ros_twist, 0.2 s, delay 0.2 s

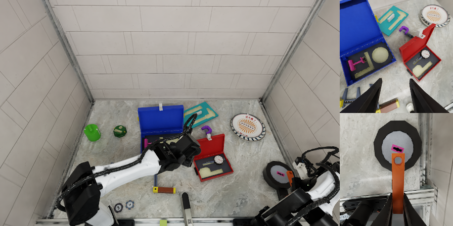R 118 -458 115, 21 -3 -98, -13 -99 0, 18. L 266 -3 171, 59 -27 -76, -41 -91 1, 57. Camera -122 66 886, 65 -1 -76, -1 -100 1

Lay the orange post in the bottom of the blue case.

right_twist: {linear: {x: 0.004, y: -0.002, z: 0.008}, angular: {x: -0.02, y: -0.01, z: 0.00}}
right_gripper: {position: 0.011}
left_twist: {linear: {x: 0.000, y: 0.000, z: 0.000}, angular: {x: 0.00, y: 0.00, z: 0.00}}
left_gripper: {position: 0.056}
